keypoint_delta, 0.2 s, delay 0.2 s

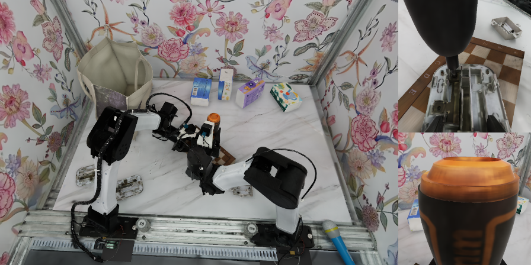R 54 679 464, 37 0 93, 93 -2 -37, 39. L -6 812 468, 86 43 -29, -32 0 -95, 43. Camera 859, 0 83 55, 100 0 0

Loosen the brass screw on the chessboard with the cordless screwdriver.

R529522492463512495393511536 L500500500504500511496500488
